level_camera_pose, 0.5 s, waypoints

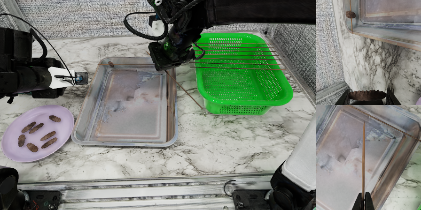R 0 357 464, -33 86 38, 88 13 46, 2. L -292 377 448, 9 63 77, -2 77 -63, 45. Camera 500, -2 75 66, 100 2 0
R500589366467586538588513546002 L427594362509563577498577437045

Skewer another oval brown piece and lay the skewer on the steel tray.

R477591364443581509553528580000 L431592370523542588497590457043
